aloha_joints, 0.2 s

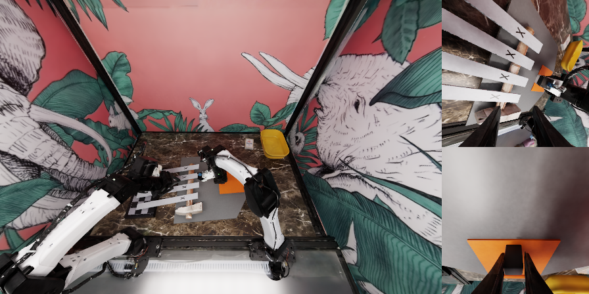R joints 41 120 102 -76 7 -56, 305 -69 86, 2 -16 -99, 99 11 0, 24. L joints -23 60 54 -50 16 -65, 228 154 182, 36 -47 -81, 46 -66 59, 46. Camera -43 -67 796, 64 1 -77, 3 -100 1
[-0.403, 1.046, 0.936, -0.873, 0.272, -1.131, 0.51, 0.721, 2.101, 1.776, -1.325, 0.124, -0.972, 0.26]

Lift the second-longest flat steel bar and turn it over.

[-0.319, 1.067, 0.891, -1.041, 0.229, -1.292, 0.52, 0.722, 2.112, 1.788, -1.349, 0.127, -0.971, 0.45]
